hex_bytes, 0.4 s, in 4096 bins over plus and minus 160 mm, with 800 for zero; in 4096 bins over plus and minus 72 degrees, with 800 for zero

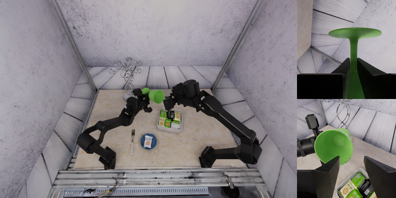R 121 542 497, -54 50 67, 79 2 62, 39. L 2 627 590, 55 1 84, -44 -85 30, 9. Camera 878, 0 75 66, 100 0 0

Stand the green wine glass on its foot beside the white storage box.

81680C84F7FC7FE7FEAAE8088047F77FD800800FFF
